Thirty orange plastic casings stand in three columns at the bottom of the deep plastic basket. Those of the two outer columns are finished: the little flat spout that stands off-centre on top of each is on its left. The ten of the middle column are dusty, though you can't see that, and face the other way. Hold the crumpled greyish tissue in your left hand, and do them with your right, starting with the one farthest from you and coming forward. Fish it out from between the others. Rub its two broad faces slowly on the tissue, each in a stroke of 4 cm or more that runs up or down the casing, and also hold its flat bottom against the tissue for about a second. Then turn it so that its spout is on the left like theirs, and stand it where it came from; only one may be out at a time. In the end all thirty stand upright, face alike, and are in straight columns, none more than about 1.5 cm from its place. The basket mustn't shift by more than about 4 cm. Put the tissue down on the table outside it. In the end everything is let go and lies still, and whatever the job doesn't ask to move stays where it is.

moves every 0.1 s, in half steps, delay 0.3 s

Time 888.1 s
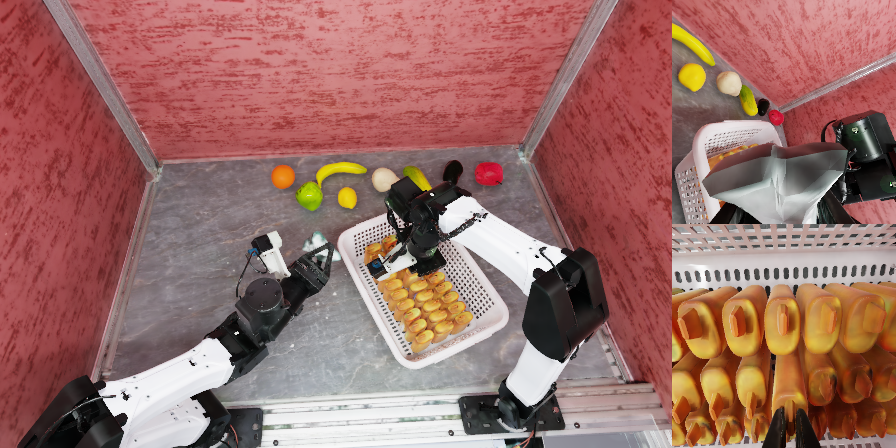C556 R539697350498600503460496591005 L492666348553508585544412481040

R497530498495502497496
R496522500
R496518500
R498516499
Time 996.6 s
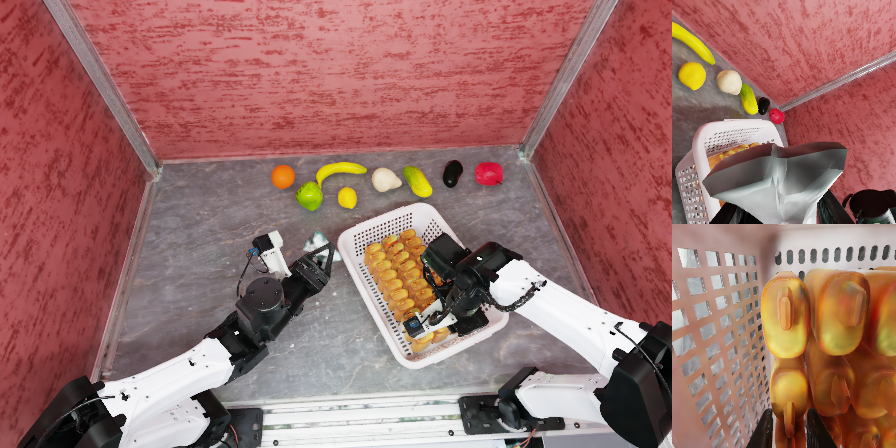C556 R555701321499600500460500592018 L492666348553508584544412481040

hold
hold
hold
R501480498502500501496
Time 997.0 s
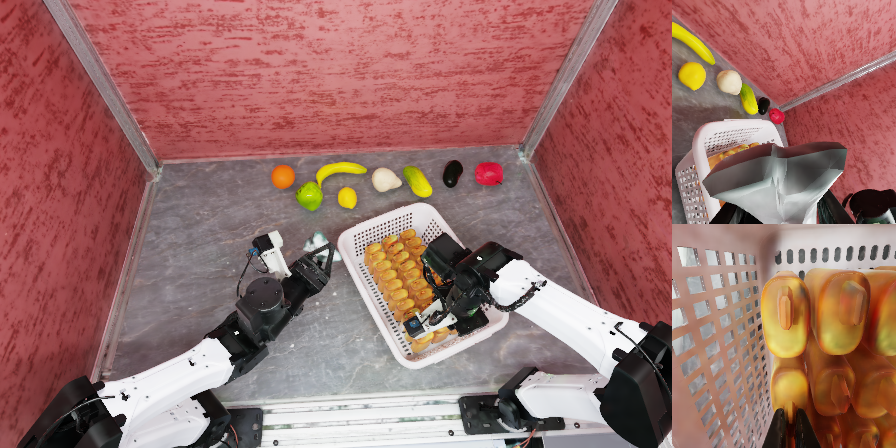C556 R555701321499600500460500592005 L492666348553508584544412481040

R503460495503500502496
R504440493
R503422495
R504414493
R507414488
R509408485503500502496
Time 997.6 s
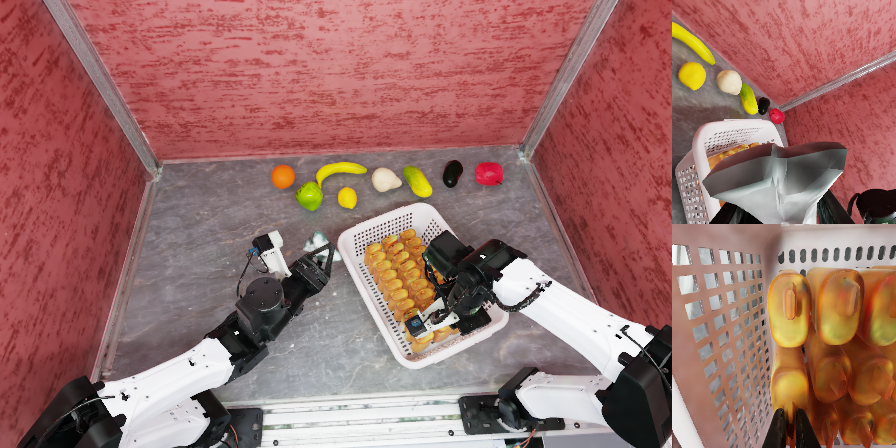C556 R555696321499600501460499592005 L492666348553508584544412481040

R511402481507500507496
R514398478518500516496
R517394473529500522496
R493412493532494524496
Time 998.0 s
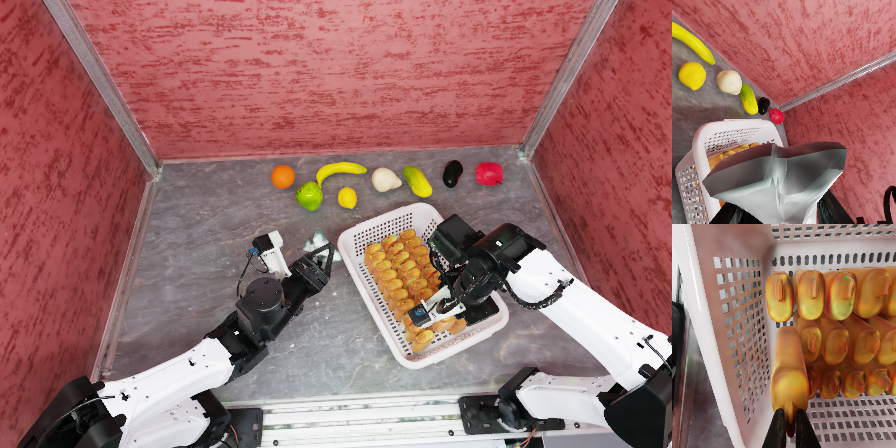C556 R555683321496600504460495591005 L492666348553508584544412481040

R463430518532488524496
R454456528525486517496
R436470543524484515496
R424476555524482515496
